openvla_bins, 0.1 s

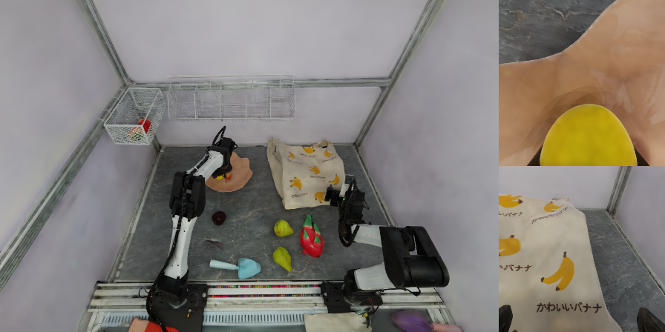R 402 97 906, 26 -51 82, 96 11 -24, 96. L -157 30 1058, -25 29 92, 85 -38 35, 49. Camera 882, -1 -64 -77

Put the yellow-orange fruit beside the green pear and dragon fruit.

128 128 128 128 128 128 253 135 126 119 130 134 130 122
